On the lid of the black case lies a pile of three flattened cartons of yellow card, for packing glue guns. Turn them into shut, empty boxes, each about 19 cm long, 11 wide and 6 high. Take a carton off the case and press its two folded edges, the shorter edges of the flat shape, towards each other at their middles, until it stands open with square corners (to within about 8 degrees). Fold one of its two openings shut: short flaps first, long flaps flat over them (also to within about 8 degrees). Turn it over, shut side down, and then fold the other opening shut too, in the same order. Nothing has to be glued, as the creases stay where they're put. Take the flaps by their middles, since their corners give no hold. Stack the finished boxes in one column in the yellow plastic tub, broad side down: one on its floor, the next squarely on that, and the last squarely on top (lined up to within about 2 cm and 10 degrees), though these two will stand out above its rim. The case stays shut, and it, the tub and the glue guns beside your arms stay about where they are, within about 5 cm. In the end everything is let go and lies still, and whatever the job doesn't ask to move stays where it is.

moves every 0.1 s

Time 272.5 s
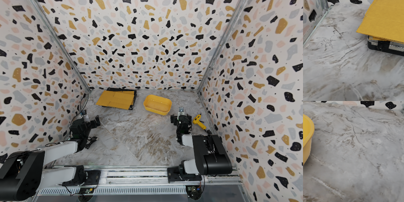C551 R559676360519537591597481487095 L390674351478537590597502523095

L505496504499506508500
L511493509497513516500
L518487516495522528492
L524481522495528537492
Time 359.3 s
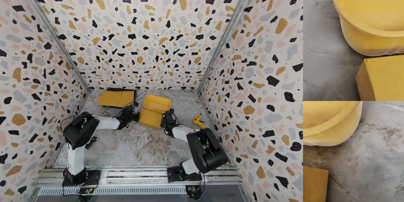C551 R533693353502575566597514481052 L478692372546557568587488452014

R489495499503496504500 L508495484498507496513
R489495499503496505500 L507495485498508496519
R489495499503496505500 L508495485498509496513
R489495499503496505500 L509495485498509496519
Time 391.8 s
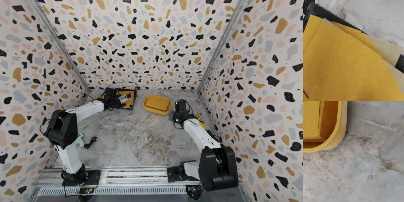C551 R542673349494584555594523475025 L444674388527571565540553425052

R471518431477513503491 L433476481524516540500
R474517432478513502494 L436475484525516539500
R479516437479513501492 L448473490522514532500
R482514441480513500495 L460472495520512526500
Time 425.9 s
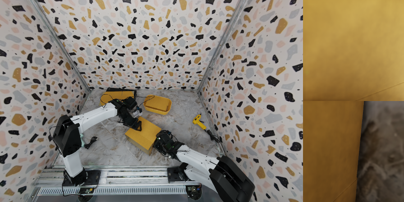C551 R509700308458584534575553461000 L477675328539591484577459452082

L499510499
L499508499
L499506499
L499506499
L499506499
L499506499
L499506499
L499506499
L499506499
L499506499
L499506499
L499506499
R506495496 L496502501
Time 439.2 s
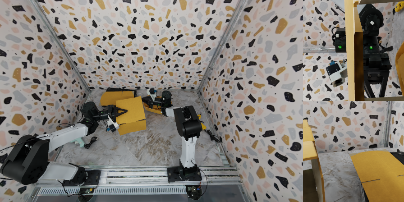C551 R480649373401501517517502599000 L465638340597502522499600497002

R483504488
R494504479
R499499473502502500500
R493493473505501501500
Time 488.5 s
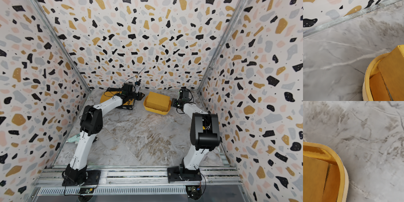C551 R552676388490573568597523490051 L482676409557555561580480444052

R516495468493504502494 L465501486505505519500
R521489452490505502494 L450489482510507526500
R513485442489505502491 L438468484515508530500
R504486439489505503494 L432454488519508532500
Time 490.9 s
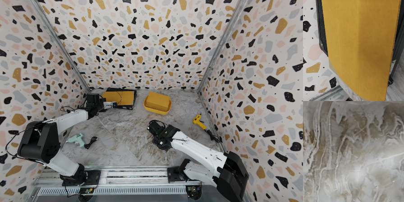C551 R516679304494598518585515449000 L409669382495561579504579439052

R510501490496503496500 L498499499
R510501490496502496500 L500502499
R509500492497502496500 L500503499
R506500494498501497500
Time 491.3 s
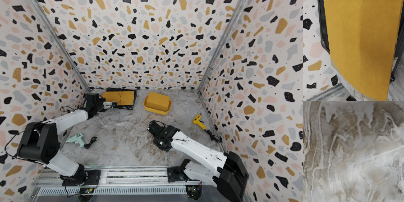C551 R518680302497599515584511447000 L409668382494560579504580440052

R504499497
R502499499
hold
R500498502
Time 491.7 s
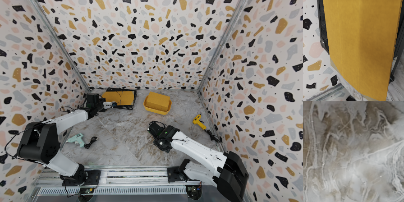C551 R519680301498599514584509446000 L409669382494561579504580440052

R500498502
R500499502
R499499502
R499499502
hold
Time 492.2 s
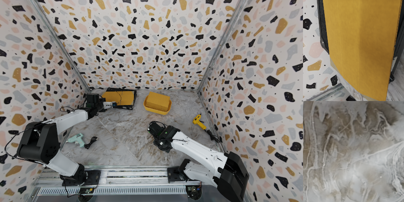C551 R519680301498599515584509446000 L409669382494561579504580440052

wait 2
L500504497502500500500
L500507494504501500500
L501515490508501500500
L501514490514501500500
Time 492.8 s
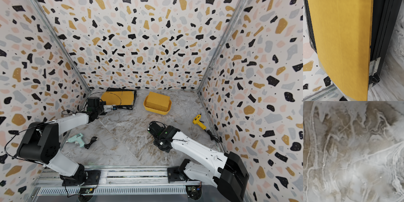C551 R519680301498599515584509446000 L408676378494561579503580440052

L502511496519501500500
L503507504522502499500
L504500513522501499500
L504501514519501499500
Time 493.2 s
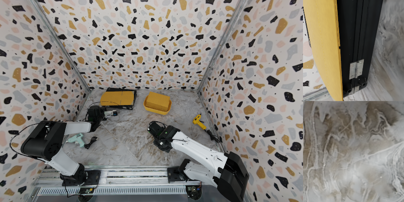C551 R519679301498599515584509446000 L408684375495549587503587451052

L504496512514501500500
L504491510510501500500
L504490508507501500500
L503495505504501500500
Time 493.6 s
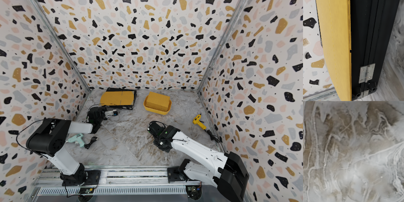C551 R519679301498599515584510446000 L408682377495541591503591459052

L503499503
L503502502
L503503501
L502504501
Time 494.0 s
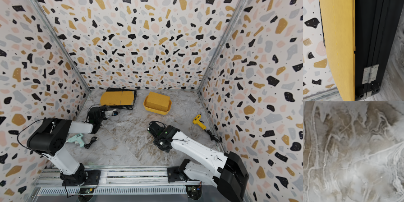C551 R519679301498599515584509446000 L408682378495540592502592460052

L501502501
hold
hold
L500498501
L500498501
L500498501
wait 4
L500499506502500500500
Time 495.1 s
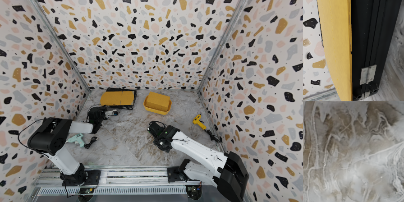C551 R519679301498599515584509446000 L408682378495540592502592460052

L500500511503500500500
L500501517506500500500
L500503520507500500500
L500502521508500500500
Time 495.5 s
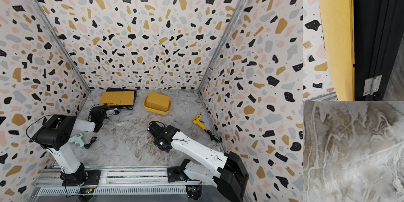C551 R519679301498599515584509446000 L409684383495537593502593463052

L499499521509500500500
L498497518508500500500
L498496515507500500500
L497496509505500500500
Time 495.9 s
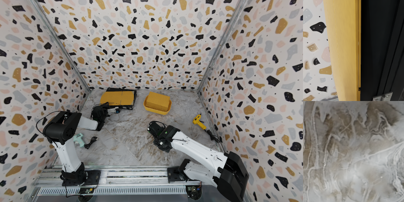C551 R519679301498599515584509446000 L409685388495531595501595469052

L497497505504500499500
L497499502
L498500501
L498501501
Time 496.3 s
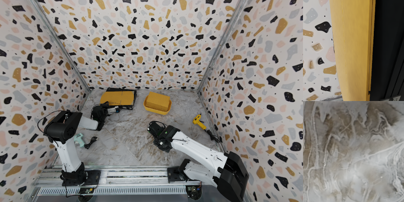C551 R519679301498599515584509446000 L409684389495528596501596472052

L498502500
L498502500
L499502500
hold
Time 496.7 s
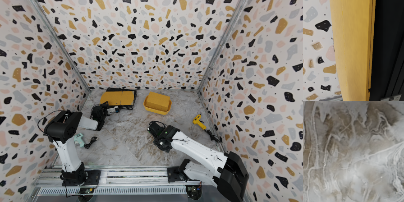C551 R519679301498599515584509446000 L408684389495528596502596472052

hold
L501501500499500500472
L501501500499500500472
L500501500499500500461
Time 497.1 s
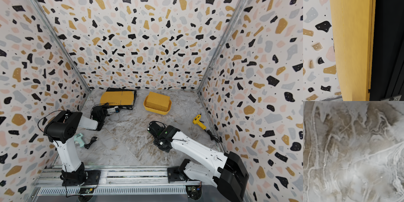C551 R519679301498599515584509446000 L408684389495528596502596472016

L500501501499500500476
L501502501499500500492
hold
L500500500
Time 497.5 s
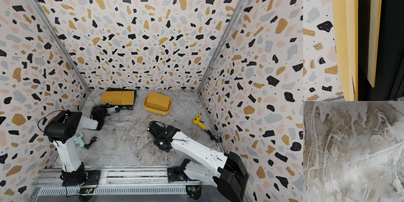C551 R519679301498599515584509446000 L408683390495527596502596473002

L500499500
L500490499
L500481498497500500499
L500466494494500500499
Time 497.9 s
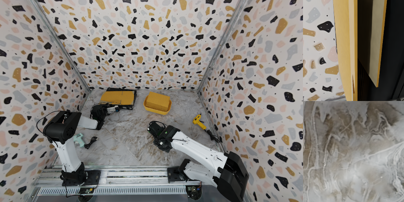C551 R519679301498599515584509446000 L408682390495529596502596471002

L500453491493500500499
L500451492495500500499
L500457493496500499499
L501480493495500500499
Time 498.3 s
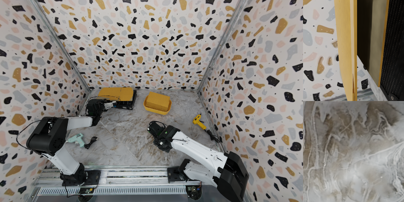C551 R519679301498599515584509446000 L408667389495531595501595469002

L501496493494500500499
L501500495496500500499
L501494497
L501489498
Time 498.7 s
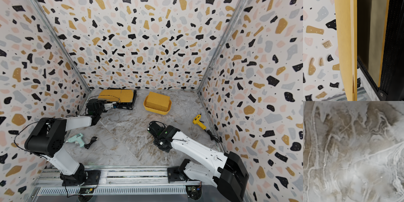C551 R519679301498599515584509446000 L408670387495537593501593463002

L501487499
L501486500503500499499
L501487500503500499499
L501491501
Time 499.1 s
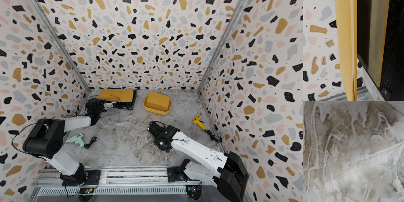C551 R519679301498599515584509446000 L408667387495536593501593464002

L501495501
hold
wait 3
L503499491
L507498483
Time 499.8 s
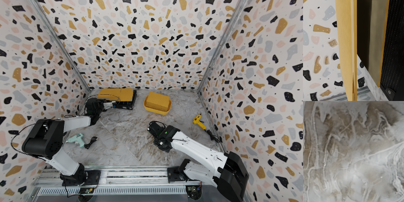C551 R519679301498599515584509446000 L408666387495535594502594465002

L514497463499502500500
L520501447498505500500
L523504436496509501500
L523505434496511501500
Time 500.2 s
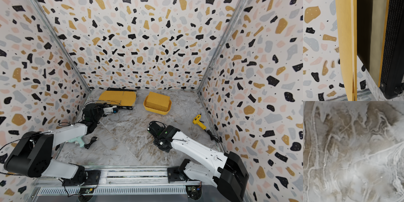C551 R519679301498599515584509446000 L416661371503533594500595467001

L524506434495513502500
L526509433494515503500
L531517435492517503500
L535525436491517504500
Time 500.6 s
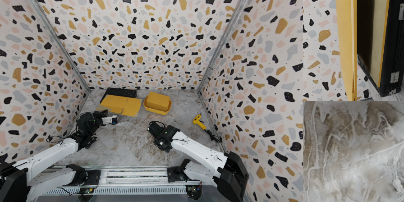C551 R519679301498599515584509446000 L426656351518530594496595470001

L541538441490517505500
L543546446490516505500
L541552453490514506500
L537551459492512505500
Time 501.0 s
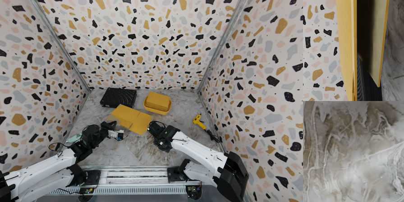C551 R519679301498599515584509446000 L444665334538537585485593466001

L528552470495510504500
L520553479497509502500
L510552489499508501500
L506546495501508499500
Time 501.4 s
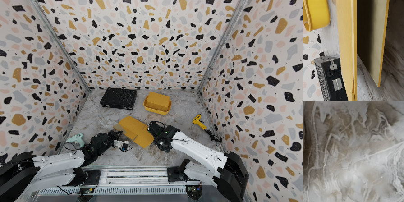C551 R519679301498599515584509446000 L450685326544548576475588459001

L506529499502508497514
L505515501503507497512
L504504499503505497520
L500508495501504500511
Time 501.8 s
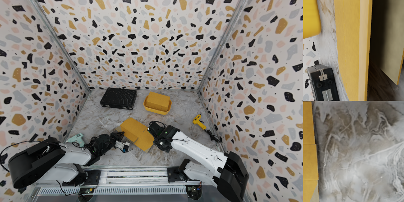C551 R519679301498599515584509446000 L452690327549546574476589461020

L493513488496503504507
L488517483493503508500
L482517476490502510500
L477519471488502512500
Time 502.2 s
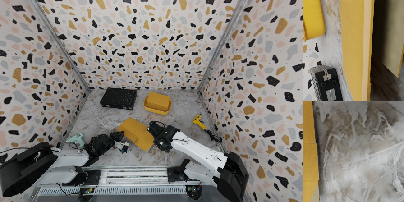C551 R519679301498599515584509446000 L451687325550546574476589461024

R498502501 L473522466486501513500
R496503502 L470525464484500513500
R494505504 L469524469478494511505
R493506505 L469521475474487509505
